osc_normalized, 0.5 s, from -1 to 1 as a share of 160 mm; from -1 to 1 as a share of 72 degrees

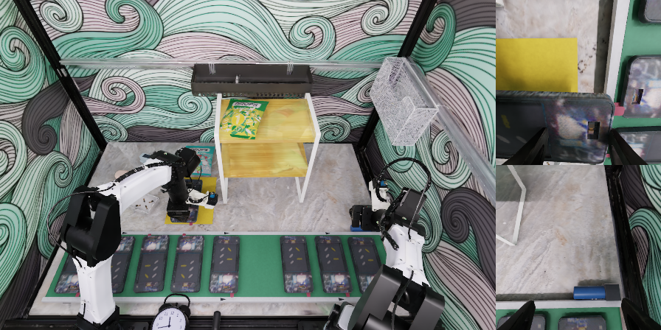R 314 -433 142, 69 1 -72, 0 -100 -1, 89. L 345 142 88, 0 -2 -100, -100 1 0, 58. Camera -130 -60 887, 65 -1 -76, 0 -100 1

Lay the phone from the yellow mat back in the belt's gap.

[0.000, 0.000, 0.000, 0.000, 0.000, 0.000, -0.94, -0.767, -0.418, 0.008, 0.002, -0.003, -0.001, 0.63]
